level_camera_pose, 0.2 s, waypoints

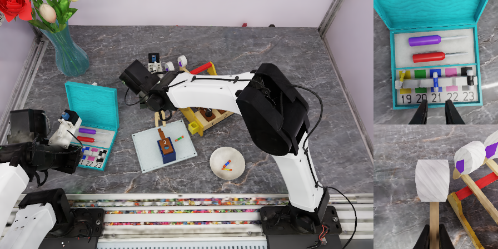R -79 634 487, -7 74 67, 99 0 10, 10. L -301 654 288, 10 89 44, 97 1 -26, 21. Camera 709, 1 86 51, 100 -1 0
R480659372493574567599500510010 L425664322510589544597501474021

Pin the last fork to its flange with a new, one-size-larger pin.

R480658372493574567599500510000 L425665323509586550599500483020
